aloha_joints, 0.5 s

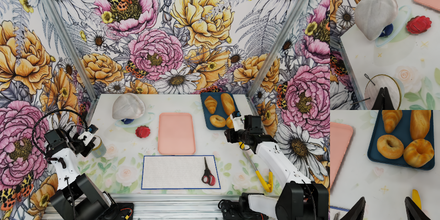R joints -2 72 47 -25 -8 -9, 339 -295 139, 66 11 -75, 17 -99 0, 59. L joints 42 72 51 -38 42 75, 289 415 165, 73 -25 -64, -56 -75 -34, 1. Camera -131 53 886, 65 0 -76, 0 -100 -1
[0.739, 1.257, 0.882, -0.656, 0.727, 1.309, 0.02, -0.040, 1.252, 0.826, -0.433, -0.137, -0.153, 0.63]

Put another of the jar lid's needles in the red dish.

[0.733, 1.233, 0.910, -0.688, 0.731, 1.301, 0.00, -0.040, 1.252, 0.826, -0.433, -0.137, -0.153, 0.64]
